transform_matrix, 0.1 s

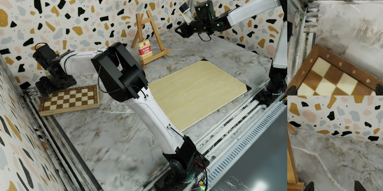R 500 -196 168, 91 -5 -40, 4 -98 21, 50. L 578 471 77, 62 10 -78, 8 -99 -7, 94. Camera -136 583 637, 55 -46 -70, -64 -77 0
right matrix: 0.405 0.039 0.913 0.500 0.211 -0.976 -0.051 -0.196 0.890 0.214 -0.404 0.168; gripper: 0.050
left matrix: 0.785 0.076 0.615 0.578 0.017 -0.995 0.101 0.471 0.620 -0.069 -0.782 0.077; gripper: 0.094

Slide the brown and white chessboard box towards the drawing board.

right matrix: 0.406 0.039 0.913 0.500 0.210 -0.976 -0.052 -0.196 0.890 0.213 -0.404 0.168
left matrix: 0.751 0.069 0.657 0.618 0.046 -0.998 0.053 0.491 0.659 -0.010 -0.752 0.074; gripper: 0.095
